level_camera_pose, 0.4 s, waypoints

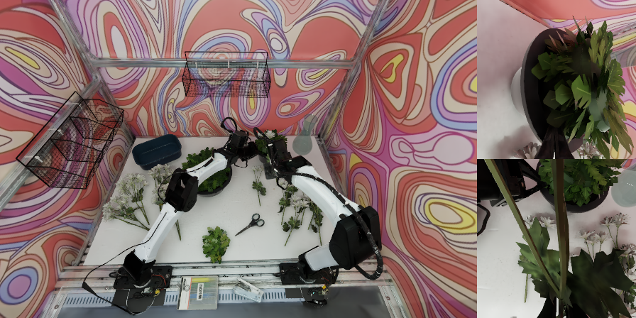R 159 675 508, 3 80 60, 98 -13 13, 4. L 108 756 687, 70 48 53, 63 -77 -13, 3. Camera 857, 1 77 64, 100 -1 0
R540669377503580560598487513004 L527689422570548553563423487003

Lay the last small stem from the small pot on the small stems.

R543682356505591540600492506003 L526695420567555550567426493004
